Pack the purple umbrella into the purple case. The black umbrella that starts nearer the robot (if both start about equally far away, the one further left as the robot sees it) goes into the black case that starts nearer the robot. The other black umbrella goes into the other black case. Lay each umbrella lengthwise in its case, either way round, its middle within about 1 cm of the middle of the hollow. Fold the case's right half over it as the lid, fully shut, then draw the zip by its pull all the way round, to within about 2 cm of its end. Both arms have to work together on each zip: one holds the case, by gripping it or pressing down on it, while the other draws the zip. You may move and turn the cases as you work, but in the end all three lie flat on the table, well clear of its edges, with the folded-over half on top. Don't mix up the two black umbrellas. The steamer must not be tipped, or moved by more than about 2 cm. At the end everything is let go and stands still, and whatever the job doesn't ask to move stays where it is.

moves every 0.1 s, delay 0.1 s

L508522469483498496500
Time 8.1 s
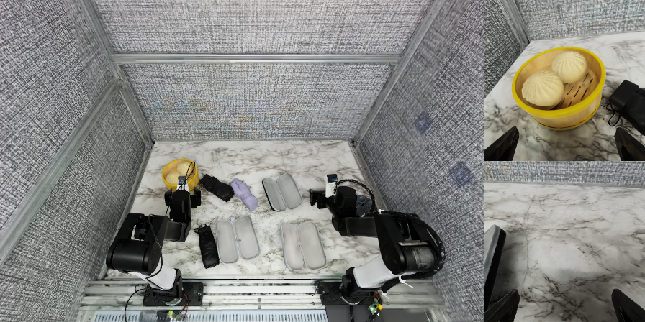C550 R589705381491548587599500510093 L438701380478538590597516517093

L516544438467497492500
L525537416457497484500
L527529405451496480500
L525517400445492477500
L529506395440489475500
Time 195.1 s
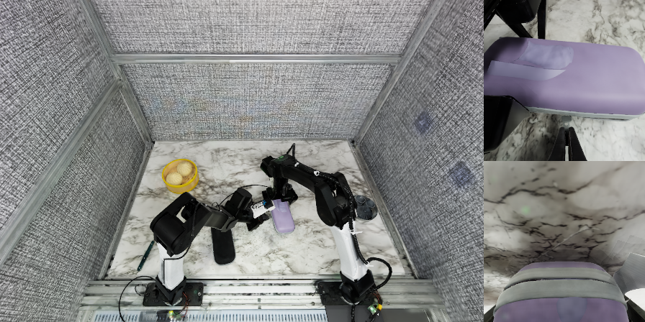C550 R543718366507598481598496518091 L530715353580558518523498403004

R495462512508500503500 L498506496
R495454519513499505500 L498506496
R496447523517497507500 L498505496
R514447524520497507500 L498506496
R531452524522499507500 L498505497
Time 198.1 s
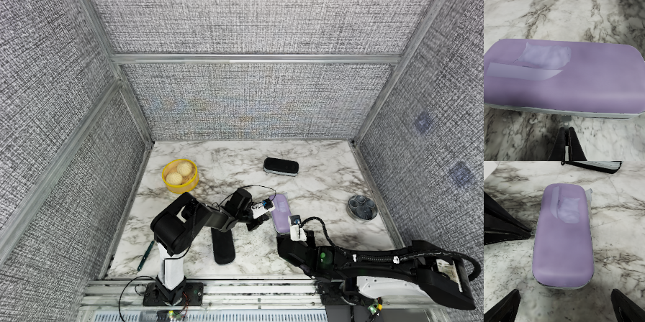C550 R548708333489563577599498516091 L530716353580558518522499402004

R498498500 L499502499
L499502499
L499502499
L499502499
L499502499
R490502508501499503500 L499502499
R480504516503497506500 L499502499
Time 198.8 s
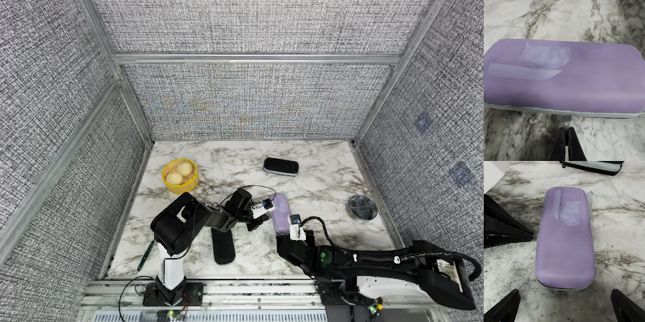C550 R547707334488562577599499516091 L530716353580558518522499402004

R479510522503497506500 L499502499
R482514524502497504500 L499502499
R488517522501497502500 L499502499
R492520521500497501500 L499502499
R496522516498497500500
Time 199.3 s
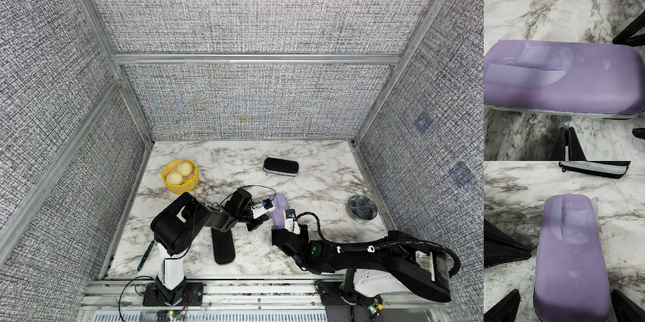C550 R544712343490561579599500513091 L530716353580558518522499402003

R499523513497498499500 L499502499
R499517506498497499500
R498511501498497499500
R496506498499496500500
R498505498499497500500
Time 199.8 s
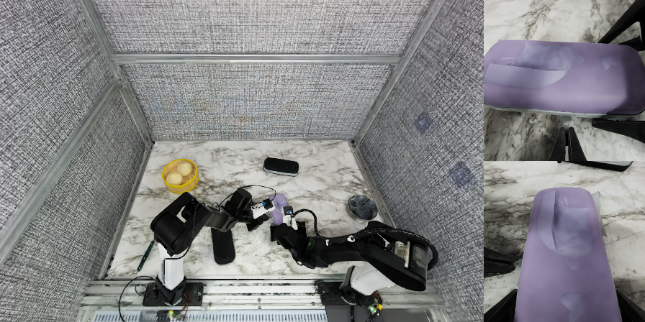C550 R545717347491562578599499512091 L530716352580558517522499402003

R498506498499497500492
R499506497498497500492
R500507497498498499484 L499502500
R498505497498498500484
R499505497499498500484
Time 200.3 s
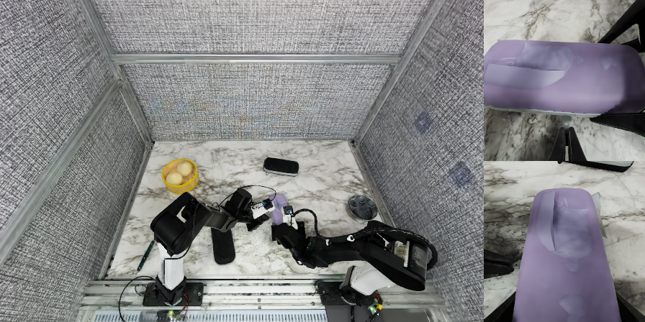C550 R545717347491562578599499513083 L530716352580558517522499402003

R499504498499499500492
R500504498499499500492
R500504498498499500492
R500504498
R499504498
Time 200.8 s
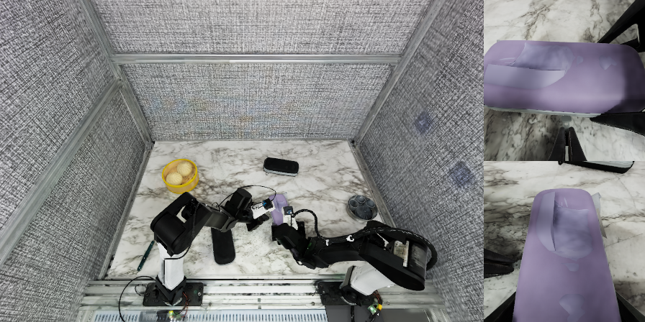C550 R545717347490561579599499513083 L530716352580558517522499402003

R499504497
R499504497
R499504498
R500504498
R500504498
R499504497
R499504497
R499504497
R500504498
R500504498
R496499498499493500490 L498498501500501501498
R491494497499487500490 L497495501500504501498
R491493496499483500490 L497494505500504501498
R491492495500481500490 L496493508500504500498
R492492496501480500490 L494493512501503500498
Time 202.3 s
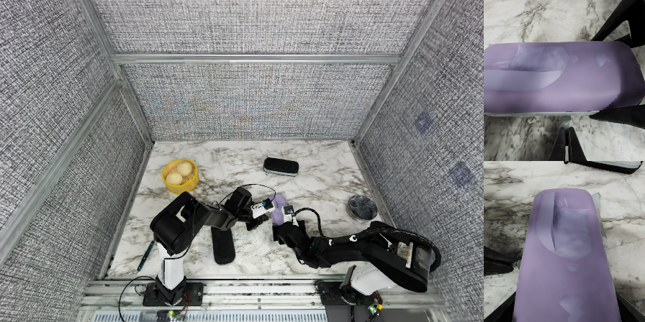C550 R545717347482562576597500524083 L529715352580559512516499401004

R493492496501480499490 L492493518501502499498
R494493496502479499490 L490493521501501499498
R494493495502479499490 L488493523502500499498
R493494494502477499490 L485494522502500499498
R492494493502475499490 L483494522502501499498
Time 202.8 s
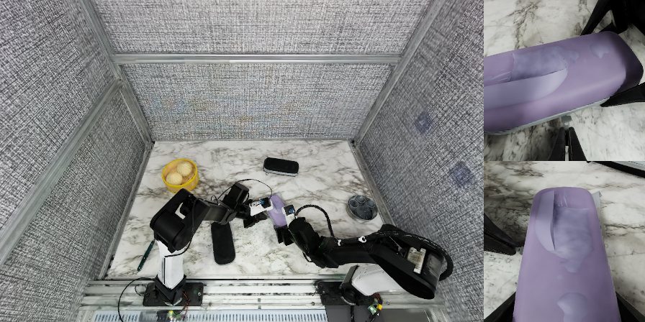C550 R545717347468563571591500541083 L527716354580559506509498400004

R494495492502474500490 L482494521502502499498
R496495492502474500490 L481495519502503500498
R497496492502473500490 L482494517502504500498
R497497491501473500490 L484494515502506500498
R497497491501473500490 L486494512501507499498
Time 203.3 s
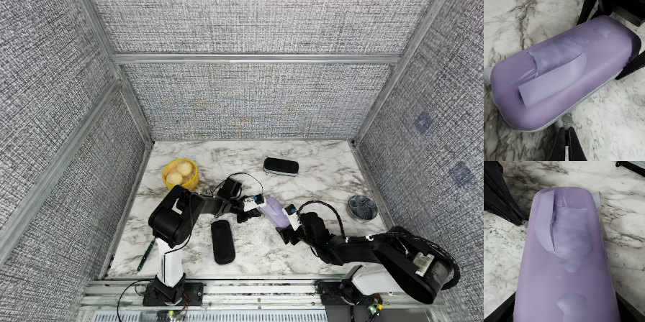C550 R547717347451563560578501562083 L520716357581559499501497400004

R498498491501473499490 L488494510502508499498
R497498491501472499490 L490494508501509499498
R497499492500472499490 L492494507501510499498
R496499492500472499490 L493493506501510499498
R497500491500472500490 L493493505501510499498
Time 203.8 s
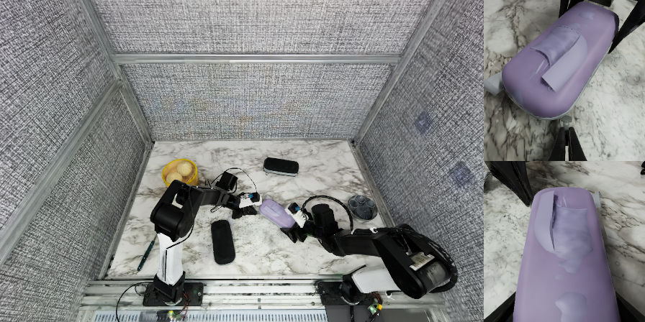C550 R549717349438563547561501579083 L517716358580559488487497401004

R497500490499472500490 L493493505501509499498
R497500489499473500490 L495493505502509499498
R497500488499473500490 L496493506502509499498
R498500487498473500490 L496492507502509499498
R498500486498472500490 L497492509502509499498
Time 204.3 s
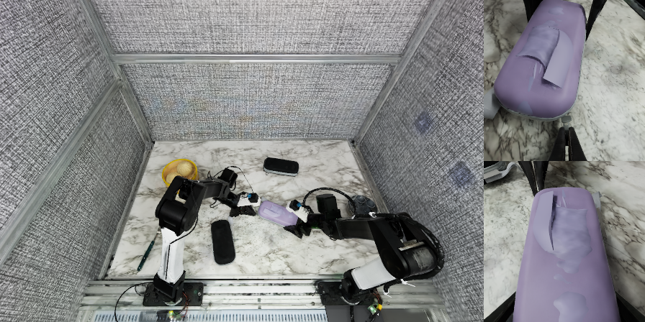C550 R551717351428563531540501592083 L516716357577558475472496404004

R498500485498472500490 L497492509503509499498
R498499483498472501490 L497491510503508499498
R498499482497472501490 L497492511503508499498
R498498482497472501490 L498492514503507499498
R498496483497473501490 L499492517504506498498
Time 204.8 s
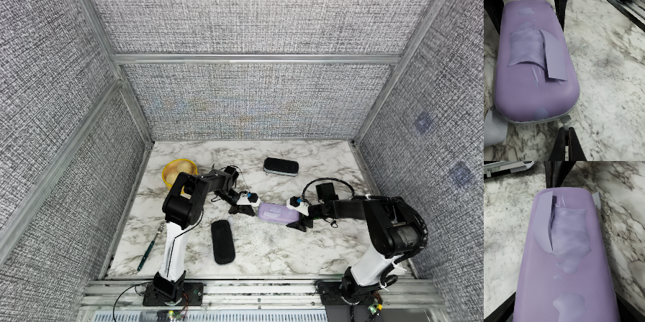C550 R551717355423563511515500599083 L515716356572558463458494410004

R498496482497473501490 L502492518504505498498
R498495483497474501490 L505492519505505498498
R498495484497475502490 L509492520505504498498
R498494485497476501490 L512492520506504497498
R497494485498478501490 L514492520507503496498
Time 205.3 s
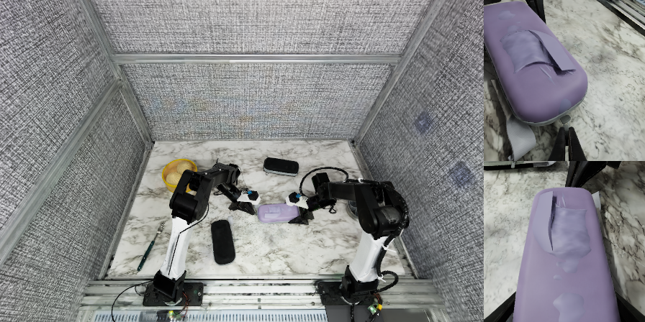C550 R551717358423563491489501599083 L515716358567558454449492414004

R496494485499481501490 L515493519507501496498
R496494486499483501490 L517493520508501495498
R495494489500486501490 L518493520509500495498
R494494492500488501490 L519493519509500495498
R493494494501490501490 L520493518509500494498
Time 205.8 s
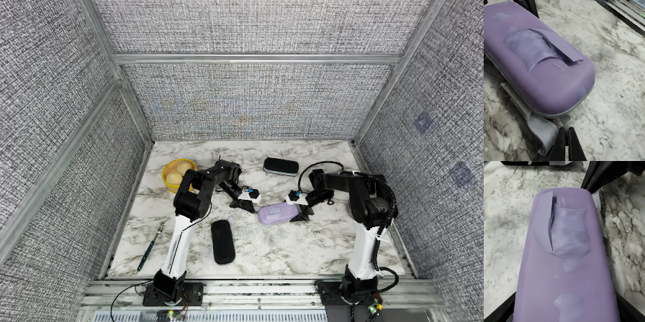C550 R551717359424562482478502598083 L515715359566558452447491416004

R493494494501492501490 L519493518509500494498
R493494494501493501490 L519494516509500494498
R494494494501494501490 L518493515509500494498
R494494494501494501490 L518493515509500494498
R494494494501494501490 L518494515509500494498
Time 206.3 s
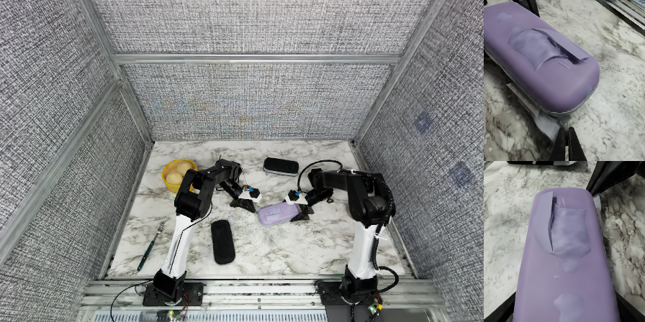C550 R551717359424562480476502597083 L516715360566558452447491416004

R494494494501495501490 L518494515509500494498
R494495494500496501490 L517494514509499494498
R494495494499497501490 L515495512508499494498
R496495497 L513495511507500494498
R497495500 L509495510507500495498
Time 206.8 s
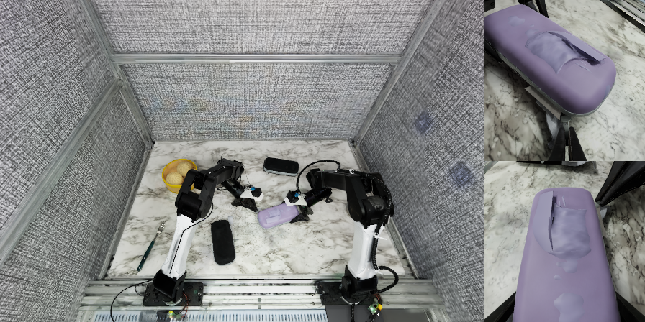C550 R550717357426563476470500595083 L518715361566559454447492415004

R498495501 L508495510507500495498
R498495501 L508495510507500495498
R498495501 L508495510507500495498
R498495501 L508495510507500495498
R498496501 L508495510507500495498
R498496500 L507495509507500495498
R498496500 L507495509506500495498
R498496500 L507495509506500495498
R498496500 L507495509506500495498
R498496500 L507495508506500495498
R498496500 L507495508506500495498
R498496500 L507495508506500495498
R498496500 L507495508506500495498
R498496500 L507495508506500495498
R498496500 L507495508506501495498
R499496500 L504498504503501498498
R500496499499500502490 L500501500500500500498
R500496499 L501501501500500500516
R500496499 L501501502501500500516
R500497499 L501501502501501500512
R502498500 L498498503
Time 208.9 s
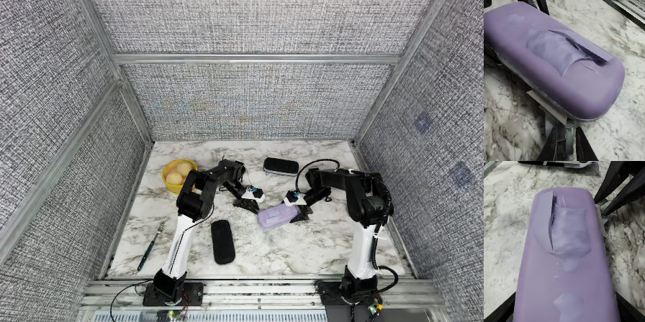C550 R549716357426563475469500595083 L520716360565560453446492416018

R503499499 L496497505
R503500499 L496497505
R503500499 L490492514499495501500
R503500499 L483487523498492503500
R502501497497501499490 L478479519494482509500
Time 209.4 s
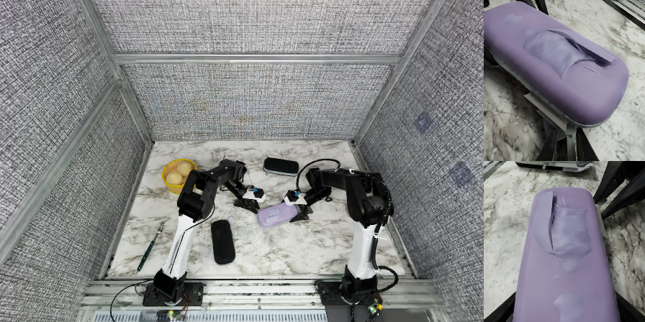C550 R549715358424561477470500595083 L519715363566560454449491415018

R502502494494502497490 L472472513492474514500
R506491508497509497490 L467467490486467523508
R511480524501516498490 L466458475484463529508
R521478538504525498490 L468463470481461534514
R530476548507533498490 L468474469479460538510
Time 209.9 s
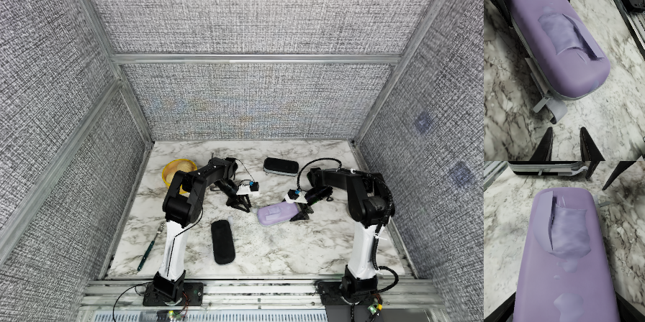C550 R552711361422561485484504599083 L507704357561572466492464407033

R539482549505539498490 L472489475478457539515
R543490547502543498490 L472497477478454540510
R543490545500544498490 L468496473482450540515
R544487545499545497490 L464492467485447540511
R546471554505546495490 L463489466490444538516
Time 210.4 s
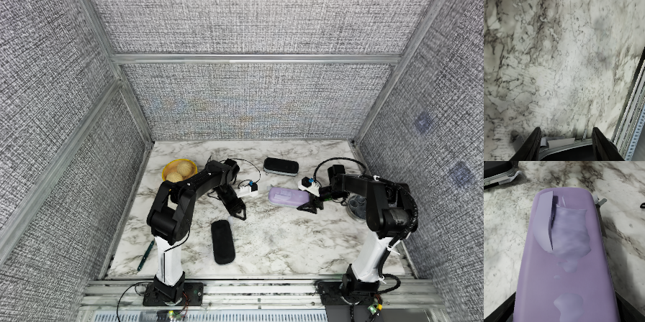C550 R565709370423561516529511595083 L500704347540587472550453427054

R550459563509548493490 L466488471494443536511
R552457568512550492490 L465491473498440533515
R553461568513551492490 L464493473502438531510
R552474564512551493490 L463493469505441528515
R553480562512551494490 L465491469509445524511
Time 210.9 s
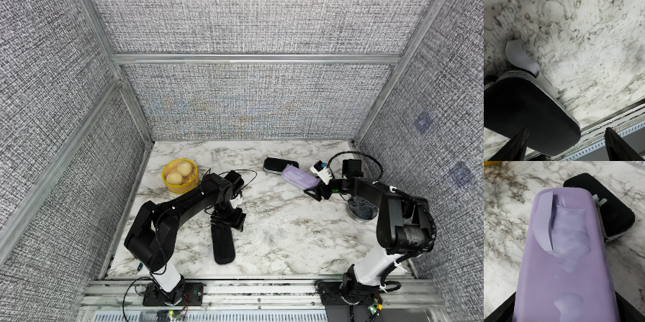C550 R578701385443565549572511569083 L491701333517598487596480478078

R544487558512544493490 L472492472509458518512
R536490554513536493490 L477494475509470514507
R525489545514525493490 L482497487506480509500
R521487537514518494490 L484498496505487507500
R521483531514515493490 L485498501504491505500
